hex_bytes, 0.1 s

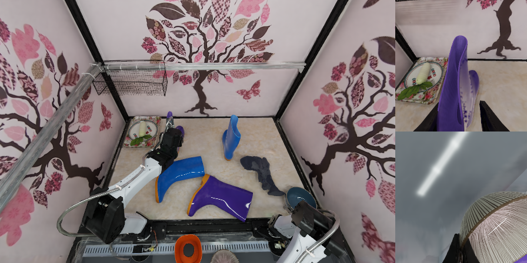R 147 820 -51, -13 98 17, -66 -21 72, 5. L -136 634 521, -15 36 92, 99 9 12, 48. Camera 882, 0 77 64, 100 0 0

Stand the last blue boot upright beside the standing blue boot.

7DD85D6BF80E80381FFFF7E57F87167EB7E08177E7
